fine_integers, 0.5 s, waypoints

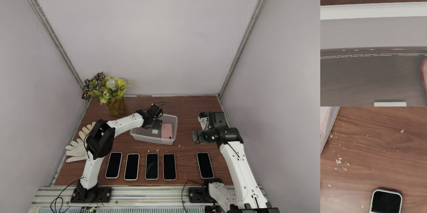R 238 -283 206, 47 9 -88, 18 -98 0, 92. L 410 -4 63, 45 -8 -89, -20 -98 -1, 93. Camera -132 -70 871, 66 1 -75, 0 -100 -2
23839,-28335,20567,-29876,-2782,-7644,9163,40998,-374,6253,30040,-3074,7251,9314

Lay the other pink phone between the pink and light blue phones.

23834,-28335,20555,-29878,-2781,-7639,9235,40504,-9744,6341,28439,-3452,7406,9367
